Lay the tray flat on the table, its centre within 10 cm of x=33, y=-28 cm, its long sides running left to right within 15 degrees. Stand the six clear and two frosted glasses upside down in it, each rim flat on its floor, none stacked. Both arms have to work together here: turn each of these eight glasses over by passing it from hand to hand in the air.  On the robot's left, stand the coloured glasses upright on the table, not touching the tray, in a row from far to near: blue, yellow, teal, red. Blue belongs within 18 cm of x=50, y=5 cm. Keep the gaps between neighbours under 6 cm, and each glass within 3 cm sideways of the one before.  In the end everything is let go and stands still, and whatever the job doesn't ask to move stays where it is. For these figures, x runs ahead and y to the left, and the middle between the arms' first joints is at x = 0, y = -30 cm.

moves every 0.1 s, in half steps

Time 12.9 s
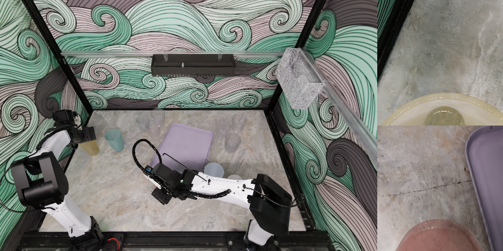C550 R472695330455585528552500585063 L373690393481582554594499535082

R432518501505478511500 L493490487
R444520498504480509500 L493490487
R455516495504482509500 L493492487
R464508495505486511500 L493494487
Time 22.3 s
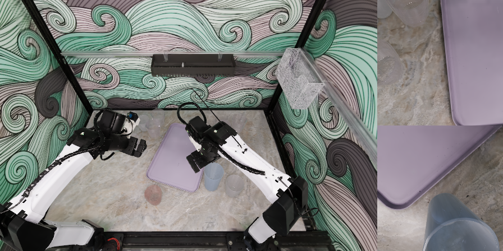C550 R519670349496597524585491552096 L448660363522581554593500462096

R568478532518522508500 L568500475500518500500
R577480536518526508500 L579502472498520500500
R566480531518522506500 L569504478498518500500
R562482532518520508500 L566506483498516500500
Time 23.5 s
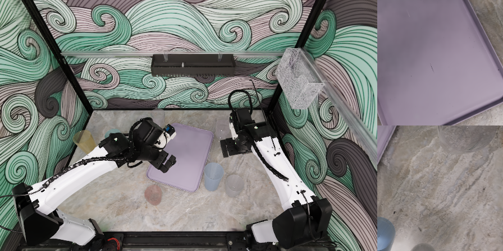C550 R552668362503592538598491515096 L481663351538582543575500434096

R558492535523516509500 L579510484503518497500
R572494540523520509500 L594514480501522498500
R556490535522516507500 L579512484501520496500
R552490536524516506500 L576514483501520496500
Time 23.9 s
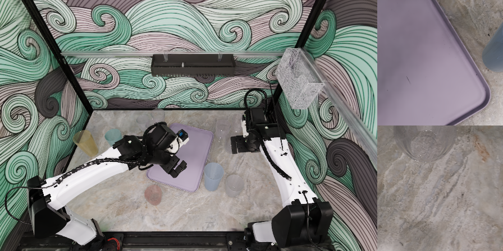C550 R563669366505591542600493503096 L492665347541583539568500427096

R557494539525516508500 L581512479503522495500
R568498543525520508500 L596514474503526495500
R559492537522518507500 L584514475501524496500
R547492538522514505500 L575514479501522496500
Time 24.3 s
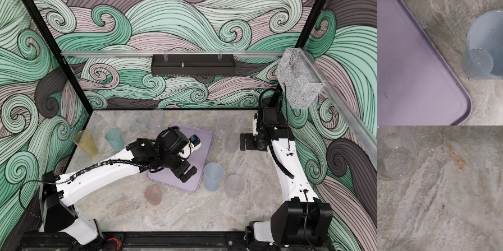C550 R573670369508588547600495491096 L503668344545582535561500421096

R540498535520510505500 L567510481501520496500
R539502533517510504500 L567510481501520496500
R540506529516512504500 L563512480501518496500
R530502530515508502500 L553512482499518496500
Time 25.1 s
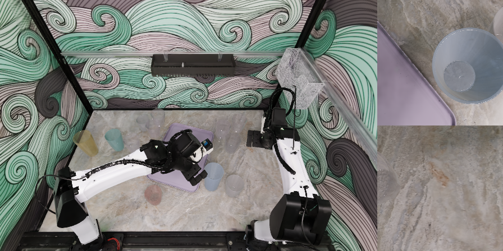C550 R582672373510585551599498483096 L513670342548582531554501416096

R521500519513506503500 L537510484500512498500
R521500519513506501500 L537510484500514498500
R515500519511504501500 L534508487499512496500
R510498516511502501500 L526508489499510496500
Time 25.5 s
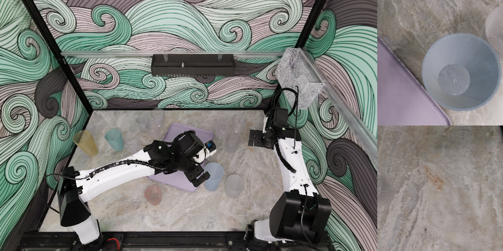C550 R584672374511585551598499481096 L515670341549582530551501414096

R508496515511502501500 L522506490499508496500
R507494513511502501500 L520508489500508498500
R505494513511502501500 L520508489500508498500
R505494513511502501500 L520508489500508498500
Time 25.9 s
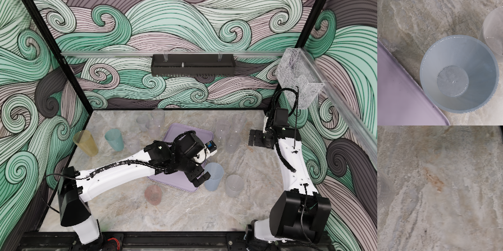C550 R584672375511585552598499481096 L516670341550581530550501414096

R505494511508502500500 L516508492498506499500
R504494507508502500500 L511506495
R501492504 L506502499
R500494500 L502496500
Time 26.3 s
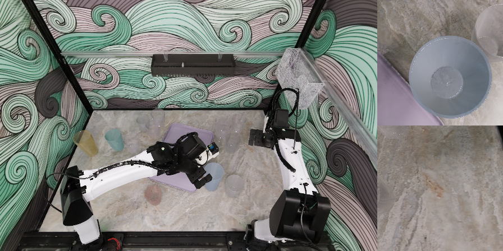C550 R585673376511583554598500480096 L518672340551582527548499412096

R500490498 L502494500
R500490498 L500496500
R500492498
R500496498
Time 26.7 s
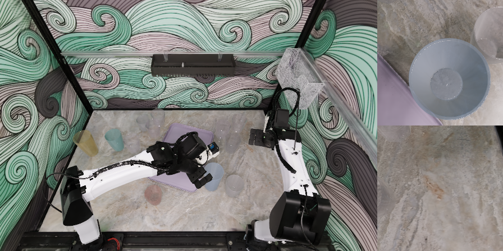C550 R585672376511582555598500480096 L518671340551581528548499412096

hold
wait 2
L508528500
L517556502
L523576500
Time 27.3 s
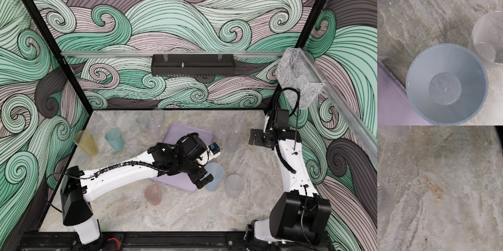C550 R585672376511582555598500480096 L520673340552580528548499412096

L527590508
L531582517
L532564521
L527552518
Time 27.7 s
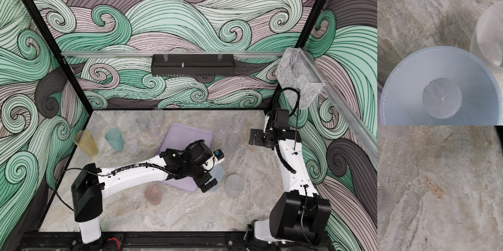C550 R585672376511582555598500480096 L525684341551581527547499412096

L523540517
L520530515
L520522514
L520512514
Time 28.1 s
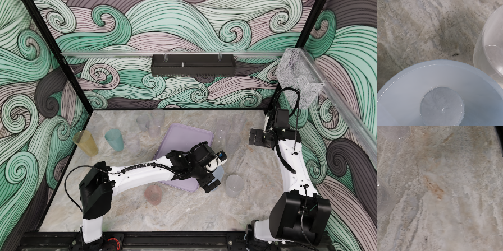C550 R585672376511582555598500480096 L528689343551582526547499412096

L518508514
L516510513
L516512513
L511514512
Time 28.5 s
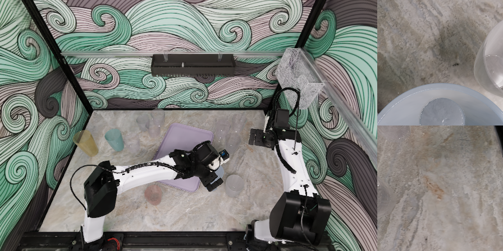C550 R585672376511582555598500480096 L531689344552581527547499412096

L506512509
L501510506
L499508504
L499506504
L499508504
L499508504
L499508504
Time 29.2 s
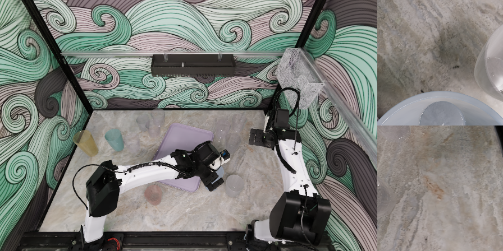C550 R585672376511582555598500480096 L531690345552581527547499412096

L499506504
hold
hold
hold
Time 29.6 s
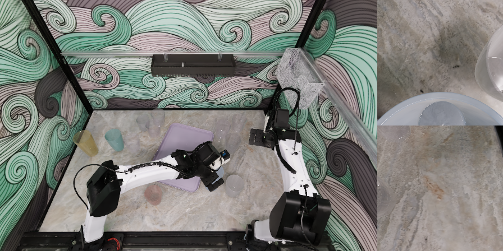C550 R585672376511582555598500480096 L531691345551582527547499412096

hold
L500500500502500500471
L500500500502500500471
L498500500502500500485
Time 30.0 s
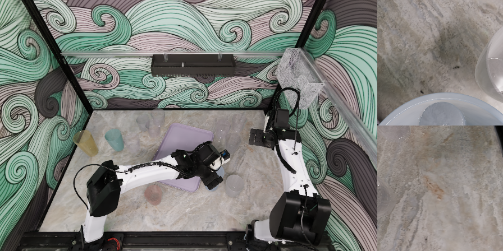C550 R585672376511582555598500480096 L532691345552581527548499412081

L499500502502500500486
L498500500502500500486
L498500500502500500486
L498492500
L498482499
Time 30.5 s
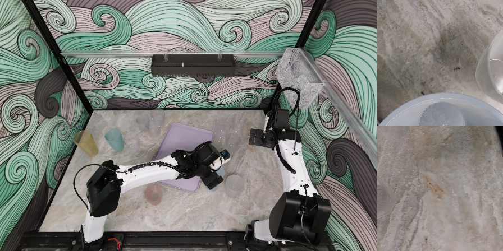C550 R585672376511582555598500480096 L532691345552581527548499412081

L494454500
L490426501
L472398511500496500490
L454382516500492500490
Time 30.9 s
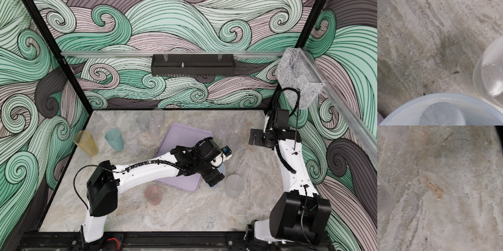C550 R585672376511582555598500480096 L532685345552581527548499412081

L414386528498486500490
L382386540500480500490
L378394541500480500490
L390406532501482498490
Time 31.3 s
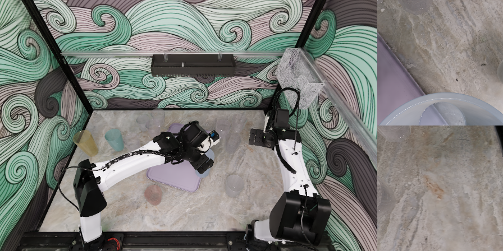C550 R585672376511582555598500480096 L518670354549581533557499418081

L404428522500486500490
L430450509499492502490
L429452512499492502490
L423446515500490500490
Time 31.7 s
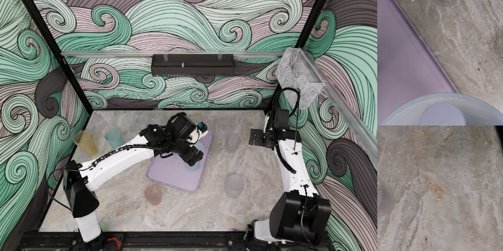C550 R585672376511582555598500480096 L508666358544582536563499423081

L414434520501488498490
L429430514503492495490
L429430512503492495490
L429434512501492496490
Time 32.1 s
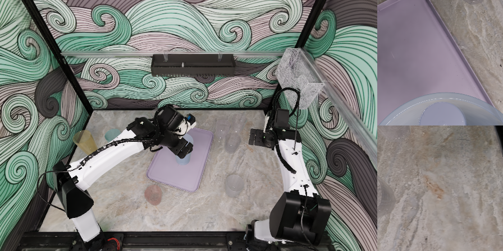C550 R585672376511582555598500480096 L497661364541582540569500428081

L417434515501490498490
L430440509501494496490
L432438507503494495490
L429440505501494496490
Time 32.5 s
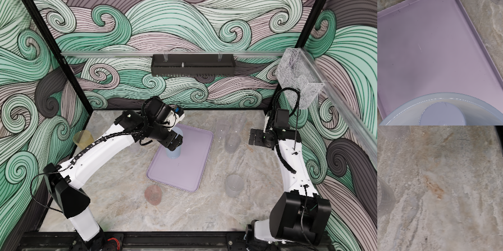C550 R585672376511582555598500480096 L487656369537582543575501434081

L419438512501492496490
L434444506503494495490
L433446503503494495490
L431448503501494496490
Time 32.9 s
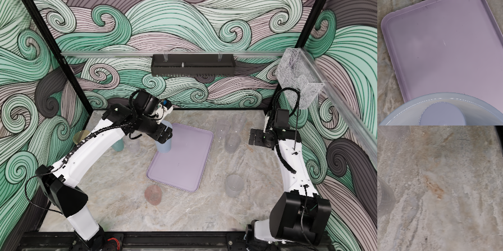C550 R585672376511582555598500480096 L476653374534582545580501439081

L420446510501492496490
L432450507503494495490
L435458504501494496490
L436462502501496496490
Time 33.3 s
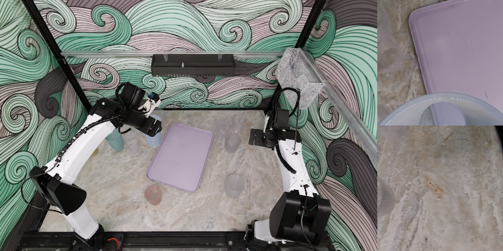C550 R585672376511582555598500480096 L465649379530582548584501446081

L426456508501494496490
L437458505503494495490
L440466507501494496490
L440478509499496496490
